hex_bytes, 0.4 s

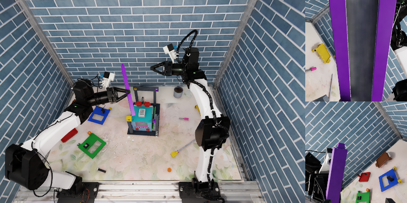R 1 463 581, -98 6 16, 16 65 74, 55. L -130 520 474, 95 7 32, 23 -83 -51, 30. Camera 875, -1 78 63, 100 2 0

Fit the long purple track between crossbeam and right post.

80A7F87FF7FE8067FA6AD8B8660A376267D5862FFF
